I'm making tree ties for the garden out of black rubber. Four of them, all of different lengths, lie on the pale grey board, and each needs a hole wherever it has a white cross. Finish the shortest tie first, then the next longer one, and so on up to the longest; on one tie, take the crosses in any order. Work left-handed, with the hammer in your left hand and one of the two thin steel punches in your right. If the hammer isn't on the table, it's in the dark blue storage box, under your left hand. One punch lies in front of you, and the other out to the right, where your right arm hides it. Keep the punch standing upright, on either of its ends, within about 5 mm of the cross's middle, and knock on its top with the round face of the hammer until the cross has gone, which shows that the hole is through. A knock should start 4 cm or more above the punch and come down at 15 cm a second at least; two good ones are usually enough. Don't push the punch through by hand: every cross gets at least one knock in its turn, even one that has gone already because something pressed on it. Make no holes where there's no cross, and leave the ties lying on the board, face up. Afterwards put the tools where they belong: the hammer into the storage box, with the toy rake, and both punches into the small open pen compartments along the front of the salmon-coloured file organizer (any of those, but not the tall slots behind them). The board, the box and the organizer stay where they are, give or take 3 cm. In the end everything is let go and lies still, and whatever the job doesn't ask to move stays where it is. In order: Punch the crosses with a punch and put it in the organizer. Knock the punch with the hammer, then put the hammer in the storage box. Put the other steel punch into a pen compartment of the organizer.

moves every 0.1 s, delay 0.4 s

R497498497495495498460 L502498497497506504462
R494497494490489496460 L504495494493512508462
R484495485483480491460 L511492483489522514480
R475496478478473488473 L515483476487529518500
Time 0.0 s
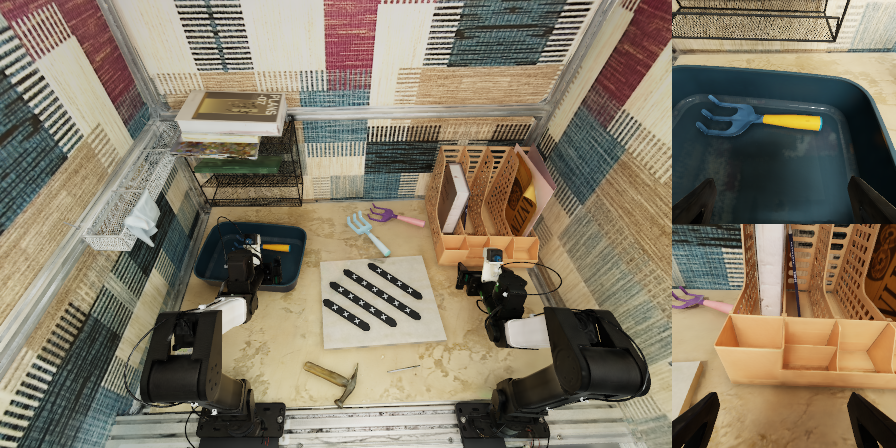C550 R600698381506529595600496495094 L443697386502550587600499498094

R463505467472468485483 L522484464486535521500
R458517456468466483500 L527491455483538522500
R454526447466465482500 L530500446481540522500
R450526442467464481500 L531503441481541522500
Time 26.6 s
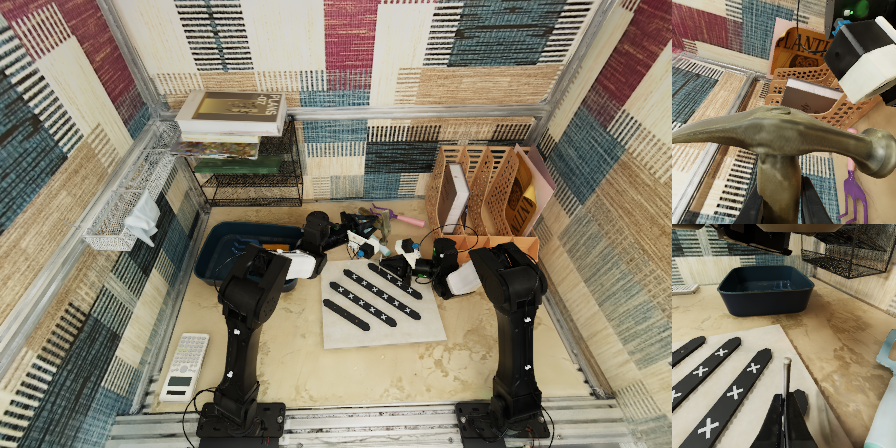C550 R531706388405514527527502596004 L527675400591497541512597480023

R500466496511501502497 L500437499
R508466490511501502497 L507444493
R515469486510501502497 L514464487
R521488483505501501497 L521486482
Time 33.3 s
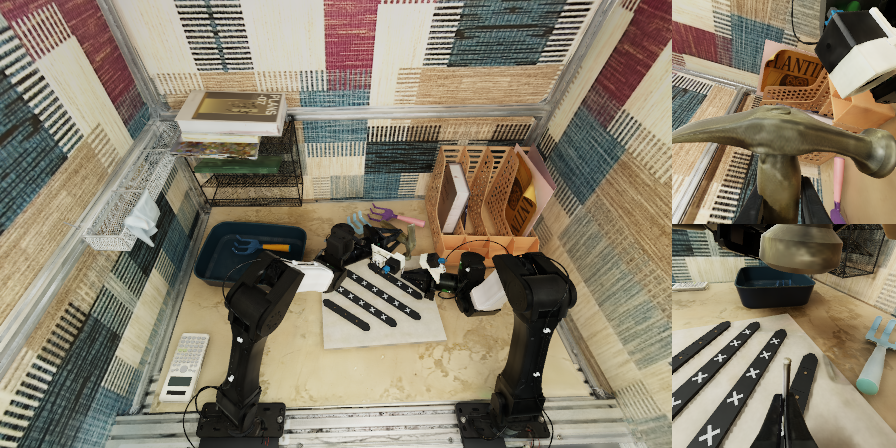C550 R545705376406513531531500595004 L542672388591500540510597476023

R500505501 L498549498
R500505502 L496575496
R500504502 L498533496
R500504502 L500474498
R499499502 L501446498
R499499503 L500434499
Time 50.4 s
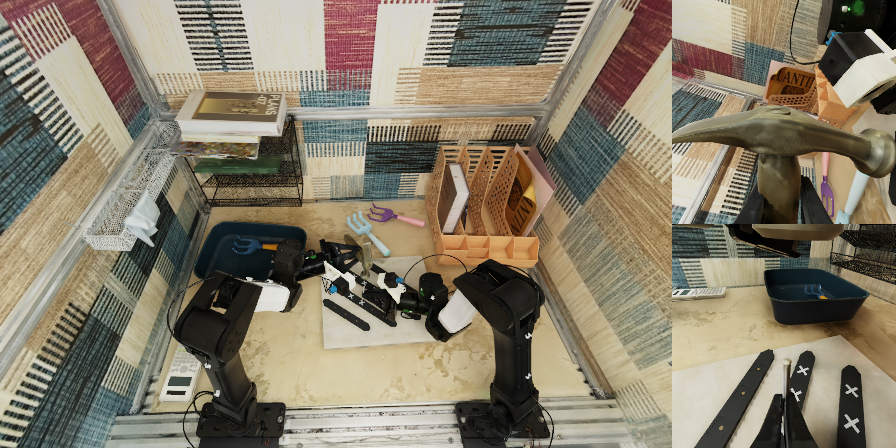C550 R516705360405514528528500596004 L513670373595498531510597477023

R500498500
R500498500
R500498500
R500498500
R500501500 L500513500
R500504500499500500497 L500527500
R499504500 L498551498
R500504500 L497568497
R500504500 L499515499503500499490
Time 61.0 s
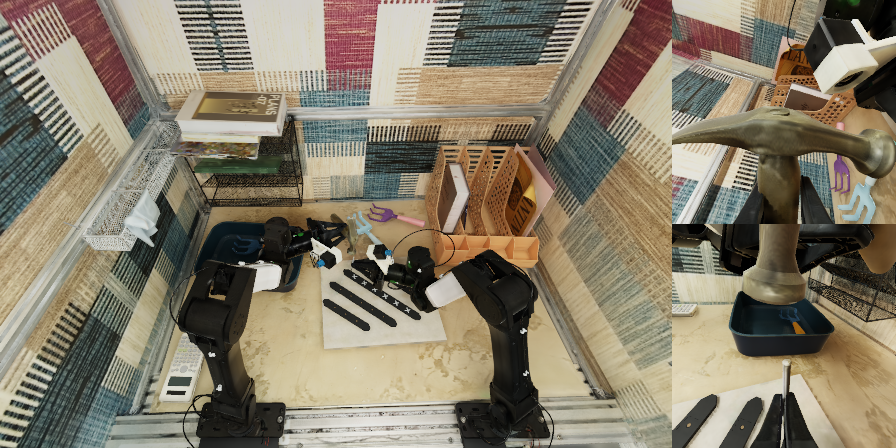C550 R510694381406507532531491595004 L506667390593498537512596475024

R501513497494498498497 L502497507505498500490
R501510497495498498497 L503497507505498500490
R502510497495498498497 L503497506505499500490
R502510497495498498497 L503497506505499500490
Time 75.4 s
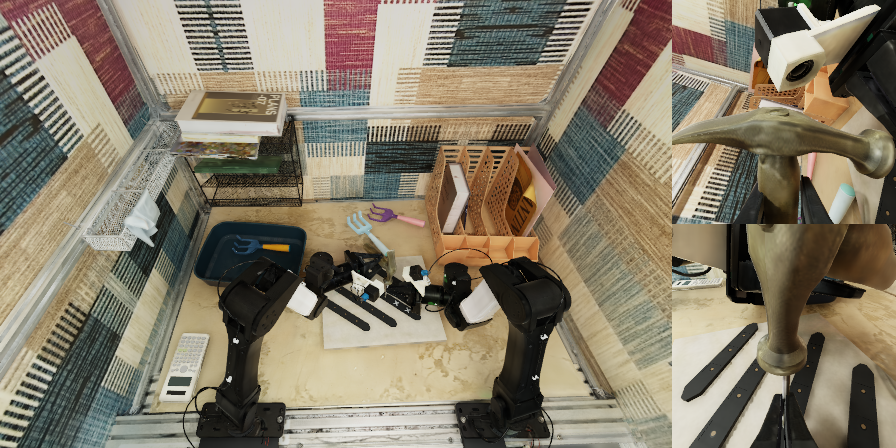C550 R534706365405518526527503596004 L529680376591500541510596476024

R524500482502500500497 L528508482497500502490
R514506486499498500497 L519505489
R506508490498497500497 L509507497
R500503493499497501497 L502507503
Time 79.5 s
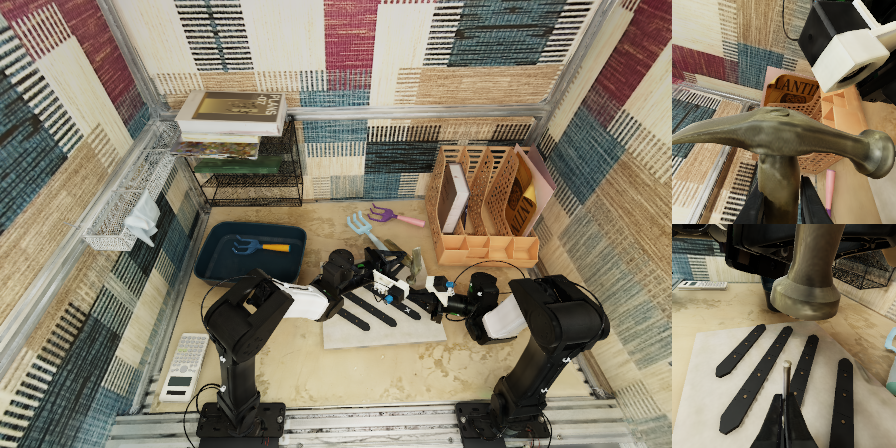C550 R547700356406514532531494595004 L544670366592499539511597478024

R501504498497500500497 L499495505
R501502498 L499494505
L500494504
L500494504
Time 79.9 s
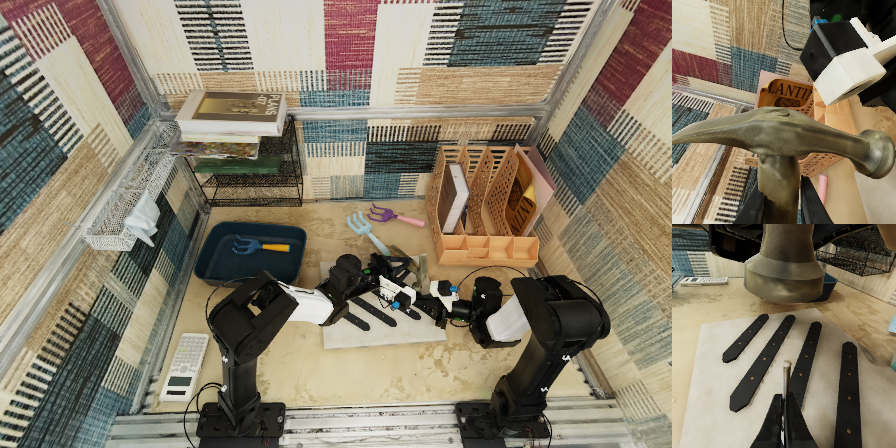C550 R548703354406516531531498595004 L545672365592500539510597477024

L500494504
L500494504
L500496503
L500498502
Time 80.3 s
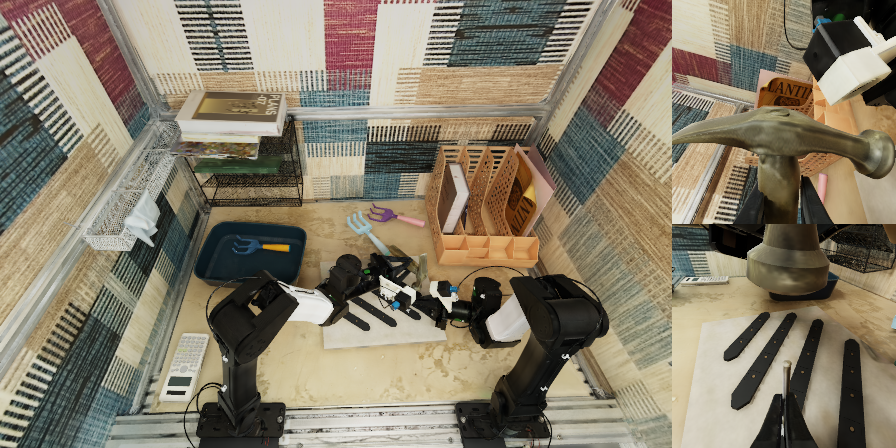C550 R549704354406517531531499595004 L545672365592500540510597477024

hold
hold
hold
hold
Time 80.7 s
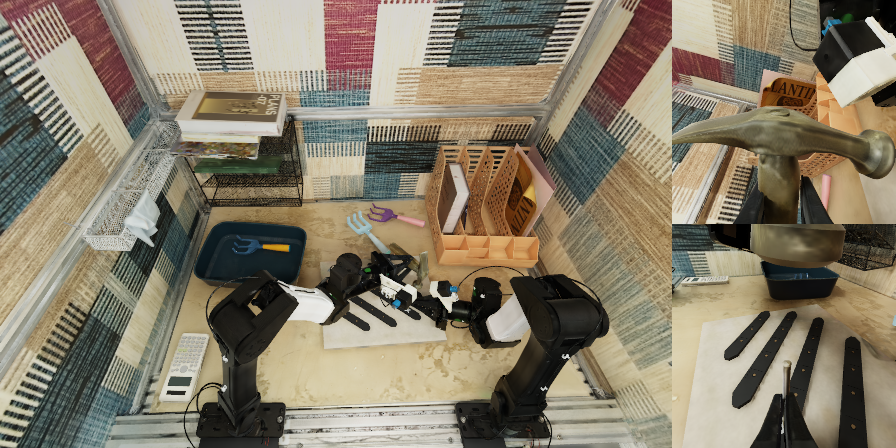C550 R549704354406517531531500595004 L546671366592499540511597478024

hold
hold
R500506500497500500497 L500515500
R500511502495500500497 L500529500
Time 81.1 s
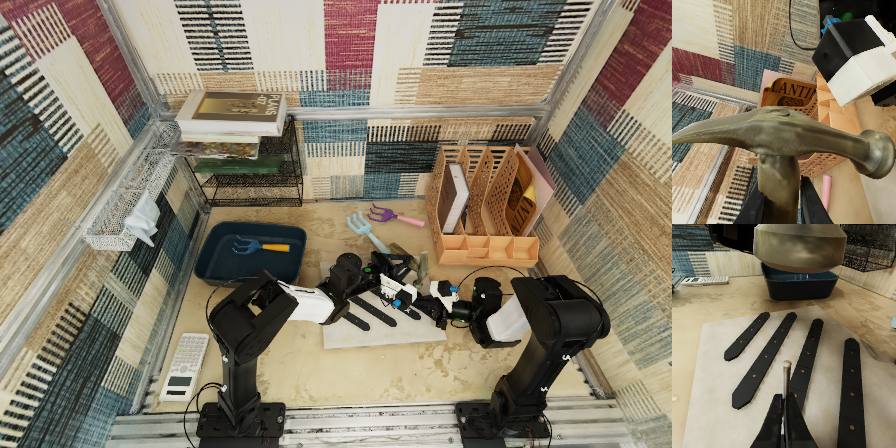C550 R549704354406517531531500595004 L546670366592499540511597478024

R500511502495500500497 L498554498
R500510502496500500497 L494571495
R499505503 L494521494
R499503503 L496460496
R499501503 L497446497
R499501503 L497435497
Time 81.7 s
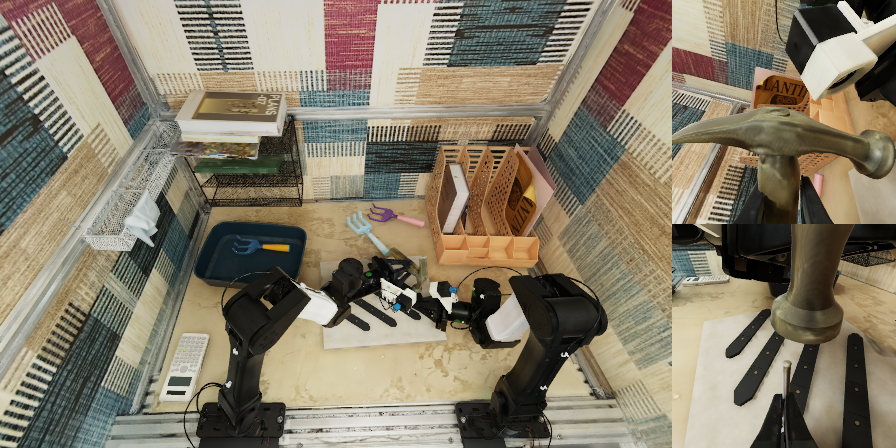C550 R549706353406518530531503595004 L547684366592501540510597476024

R499501503 L498475499
R499501503 L498527498
R500501502 L496574496496500505490
L493595493495500505490
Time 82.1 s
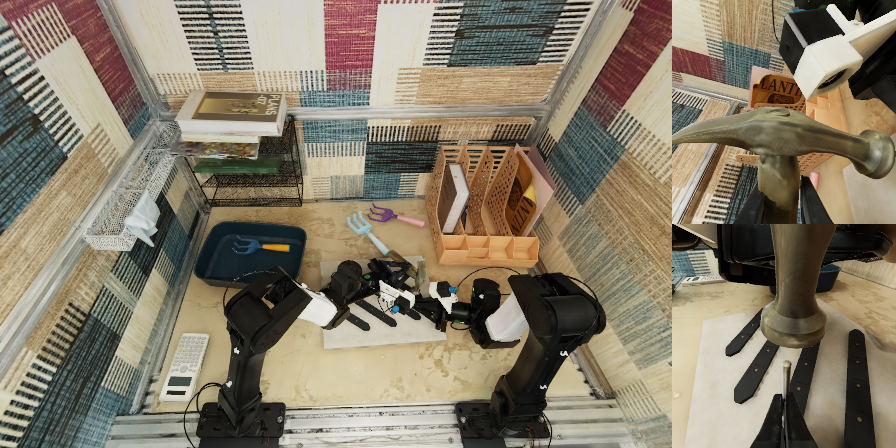C550 R549706353406518530531504595004 L546671366592497540513597479024

R500497501501501499497 L494535494498500503490
R500492500503501499497 L497459497
R500483497508501500497 L491447494499500503490
R501474496513501500497 L484439491
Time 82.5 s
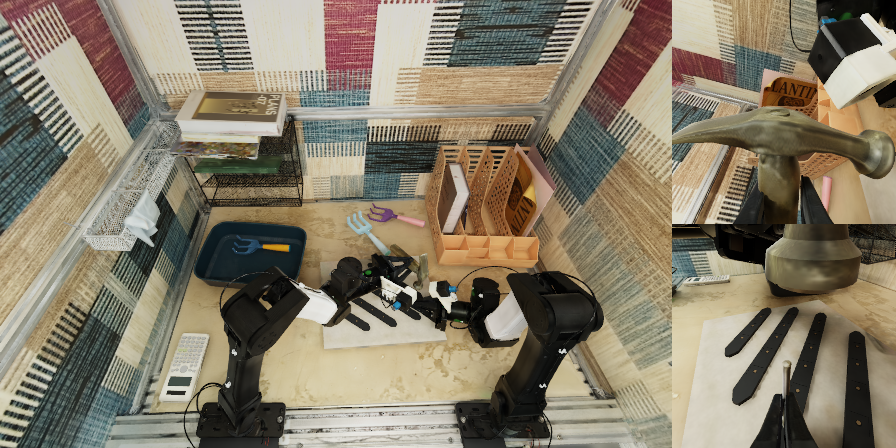C550 R549706354406518530531503595004 L546685366592501540510597476024

R501479495510501500497 L486457492
R501487496507501499497 L491487496
R501496497503501499497 L496509499496501504490
R501500497 L498513499496501505490
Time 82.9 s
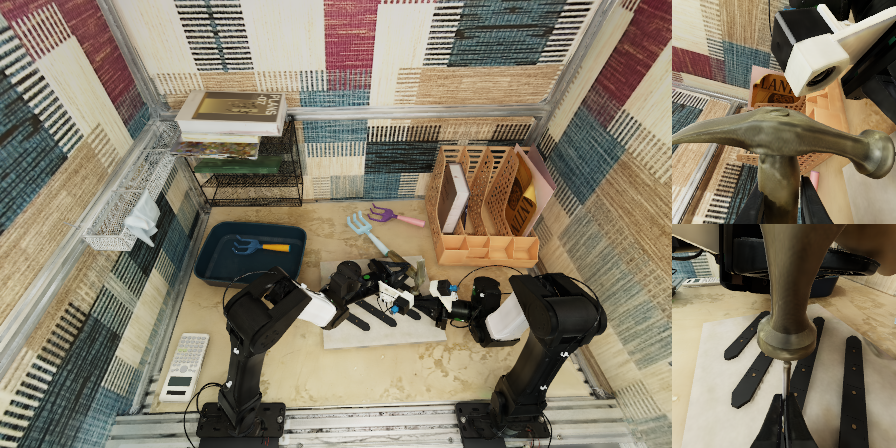C550 R549703354406516531531499595004 L545672365591497540512597479024

R501501496 L498508498498501503490
R500501496 L498505497
R501500498 L498502497
L498501497
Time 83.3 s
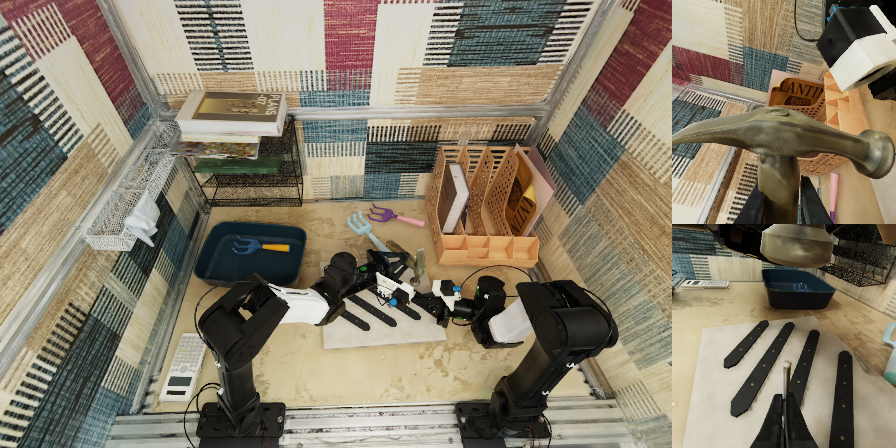C550 R549699354406514531531494595004 L543667365591497541512597479024

L498500497
L498500497
L499499498
L499497499
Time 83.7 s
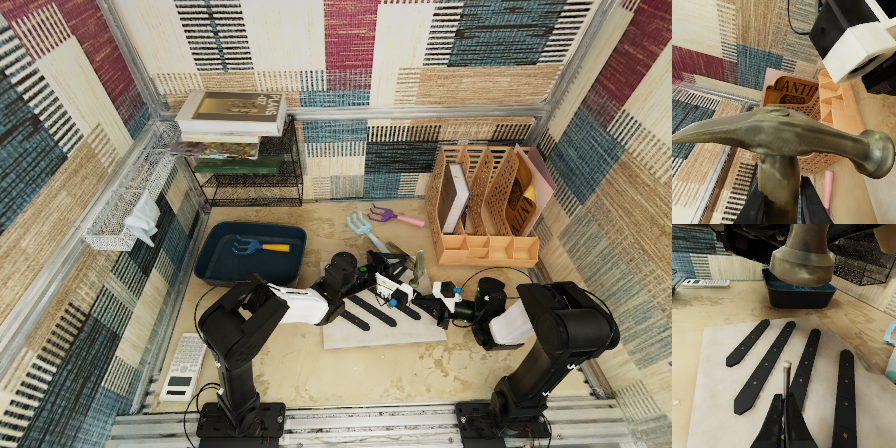C550 R549699353406514532531493595004 L543668365591499541511597478024

L499496500
L499496499
L499496500
L500497500
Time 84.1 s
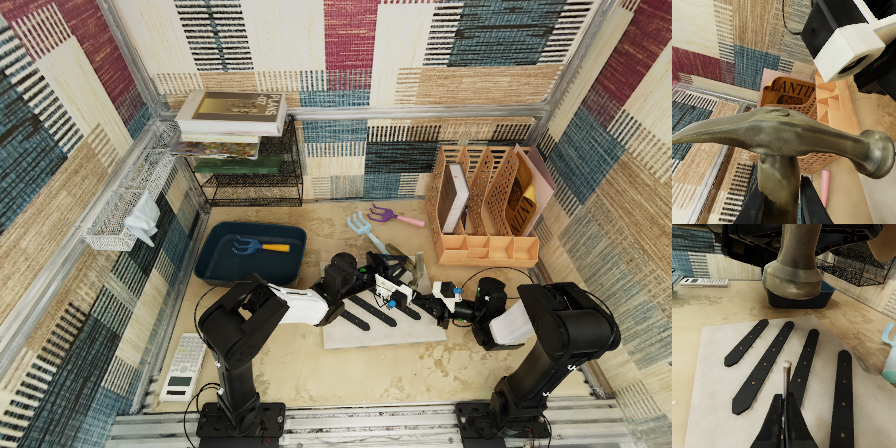C550 R549699353406514532532492595004 L542669364592500540510597477024

hold
hold
hold
R499494500 L486493494
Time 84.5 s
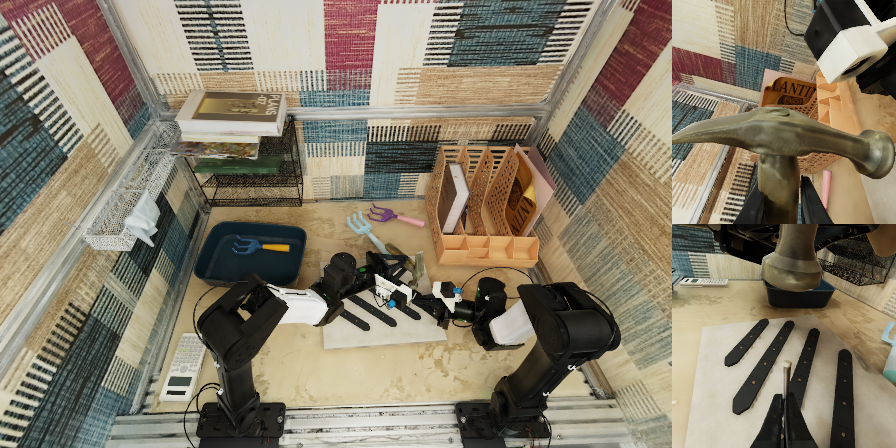C550 R549700353406514532532493595004 L542669364592500540510597478024

R500488500 L473487488
R511483508497511498497 L465489494496492508490
R522484516493523496497 L466493504492485517490
R540488527488533495497 L460510517486480526490
R555495536483538495497 L450530527481477533490
R567502544480540496497 L437545536477476537490
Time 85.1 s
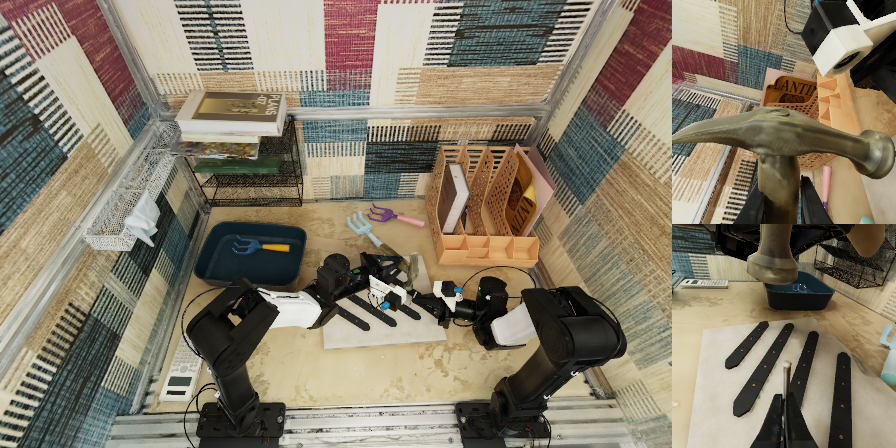C550 R549696353407514534533490594004 L535665362591500542510597478024

R571502548479540497497 L427554537474476538490
R573500550481538498497 L422556533471479537490
R574498548482537498497 L421553528470483535490
R574498547484536498497 L423551525469487532490
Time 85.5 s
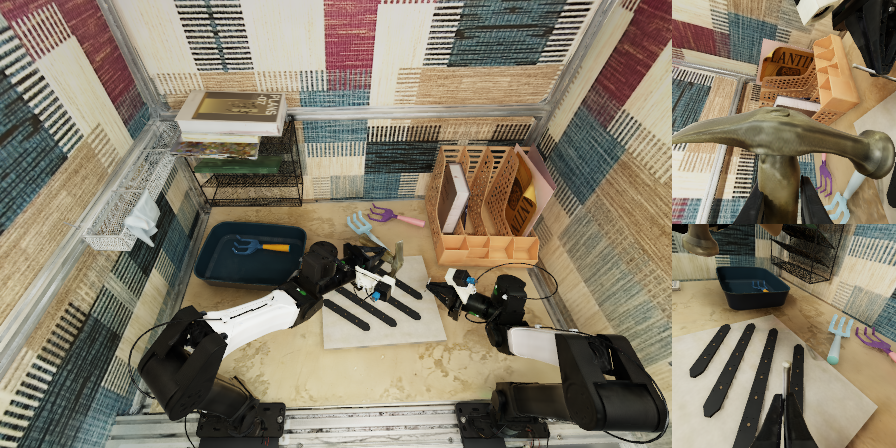C550 R563689362425521562562492578004 L522661367579522557495595470024

R575500547484535498497 L425554523468489530490
R576503546484535499497 L425560519465492527490
R577502546485535499497 L425561514463494525490
R574503543487533499497 L426558513463496521490
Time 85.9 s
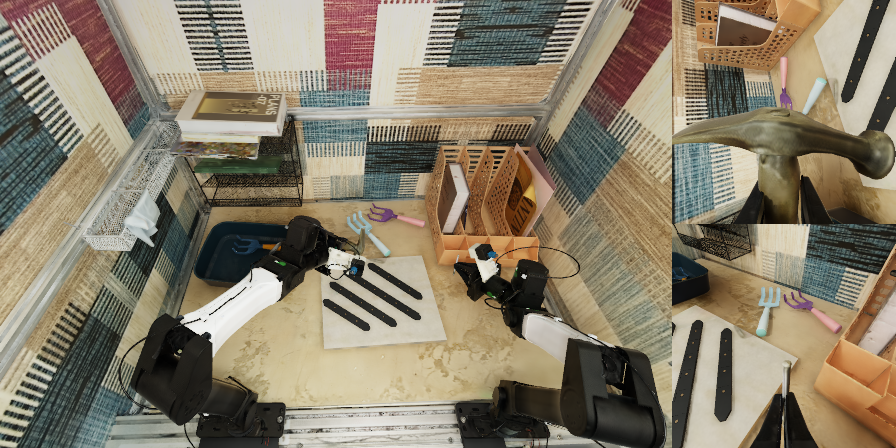C550 R586687377453534582587499550004 L496670381552556564478582447024

R571505540488531498497 L428555511462497518490
R558510531490525499497 L434554506463499515490
R546513523491520500497 L439554501463500512490
R528510513494513501497 L455550491466501509490
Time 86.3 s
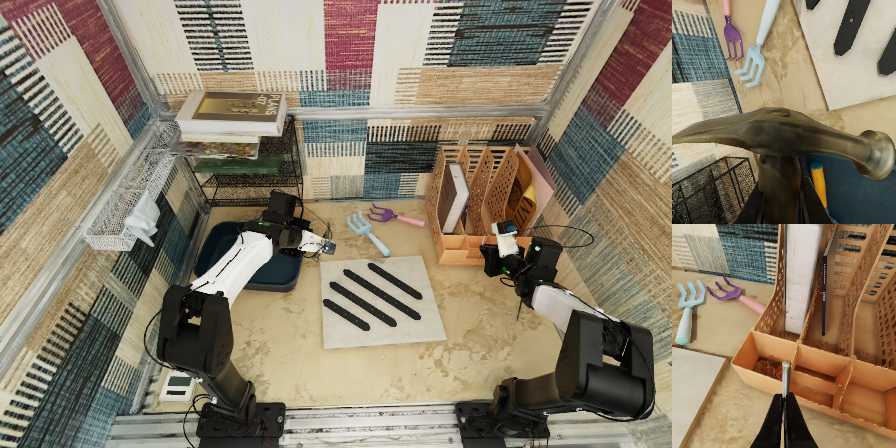C550 R608687392483547587598501519004 L472682394529581551471558424024

R517504508497508501497 L469546483469502506490
R511498506500505500497 L486534475475503503490
R509495507502504500497 L496524473480503501490
R508494508502503500497 L502517474484502501490
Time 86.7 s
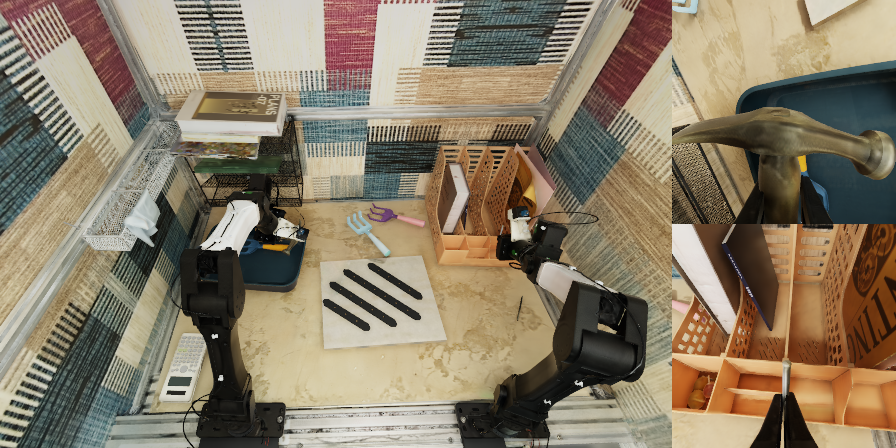C550 R622691399501556583600500499004 L450693405516594531470534411024

R507494508502503501497 L503515478486502500490
R506494507502502500497 L503514481488501500490
R504497505 L502514481488501500490
R502499502 L502514482489501500490
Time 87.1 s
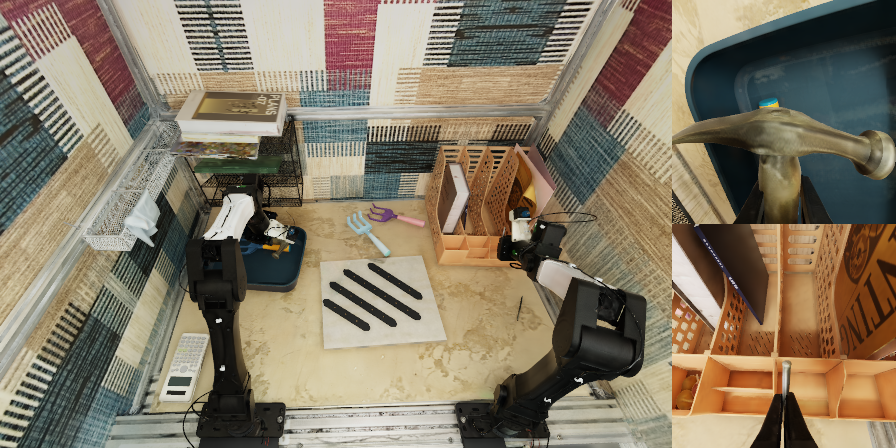C550 R623692399503558581600500497004 L445698403513597520469524408024

R501499502 L502512484490501500490
R501498502 L502507487492501500490
R500498502 L502502491495501500490
R500498501 L502499495
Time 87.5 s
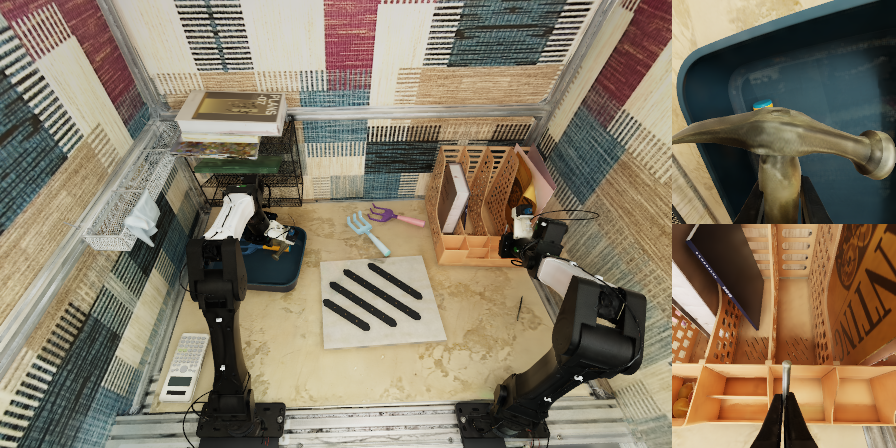C550 R624691400504557582600500495004 L445700402513598517468521407024

L502499497
hold
hold
hold
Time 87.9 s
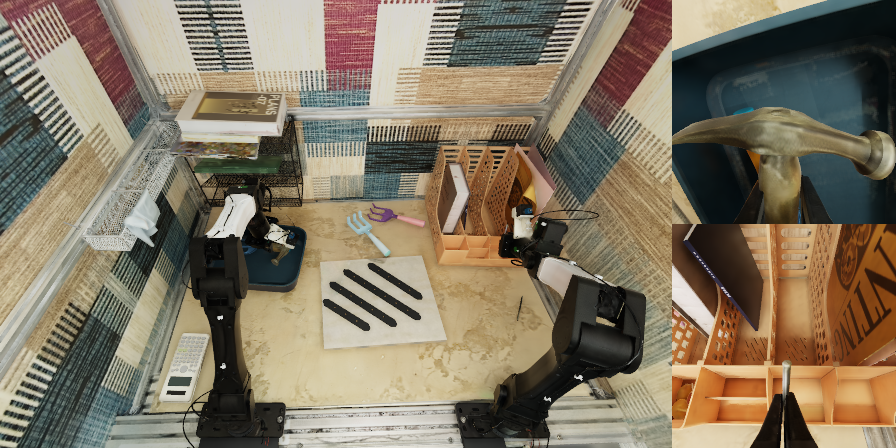C550 R624691400504557582600500495004 L446702399514599510468514406023

hold
hold
R501510505 L499512499498500500490
R501520511 L499524498494500500490
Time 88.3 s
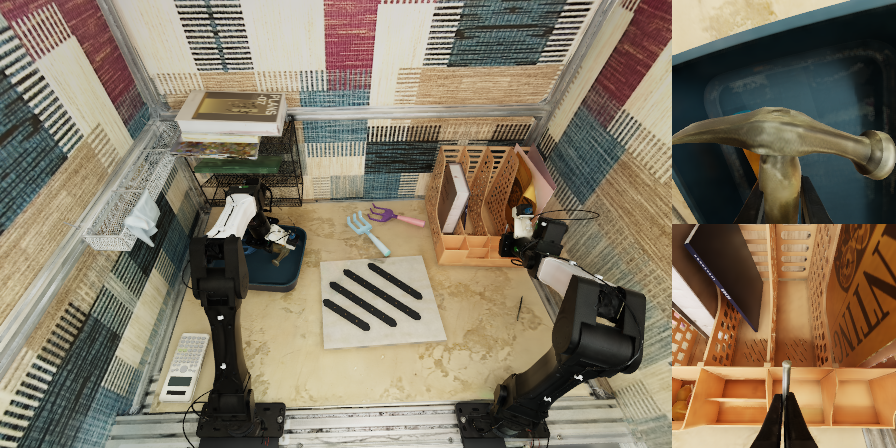C550 R624690400504557582600500495004 L446702399514599510467514406023

R501530510 L500537495491499500490
R500533506 L500547493488499500490
R499525503 L499543493489499500490
R497523499 L500535493491500500490
R496519498 L500524494494500500490
R496515497 L500516496496499500490
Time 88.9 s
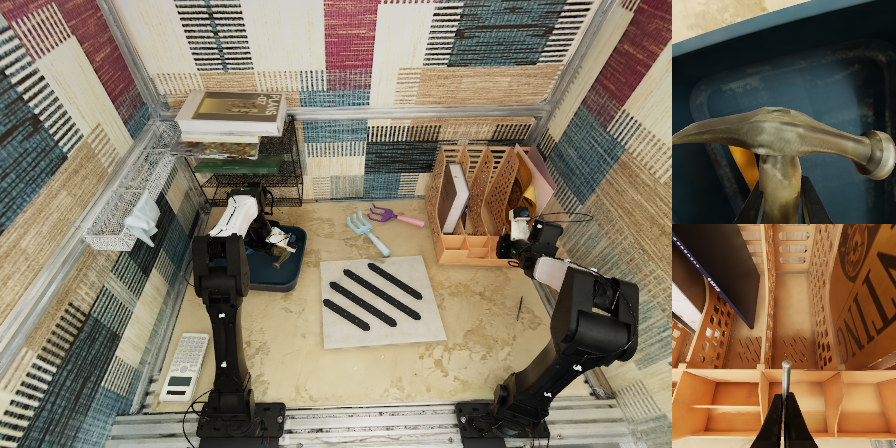C550 R626698403505557582600500494004 L446709398514599503467508406023

R496511497500499501519 L500511497497499500528
R496509496499499501519 L500509496497499500528
R495511495498499501515 L500509496497499500523
R494512494497499502500 L500509496
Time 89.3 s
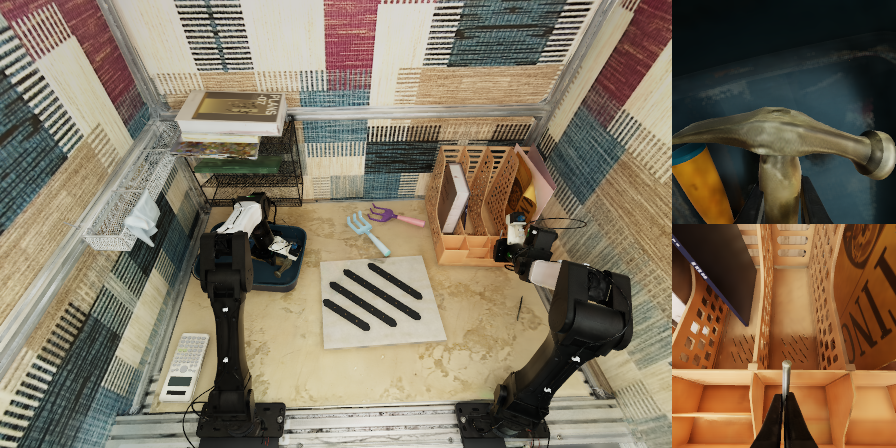C550 R626702404505556583600499494004 L446717397514599497467501405023

R494513494497499502500 L500509496
R495512494497499502500 L500509496
R495501486 L500494499501500500500
R496488478 L500478503506500500500
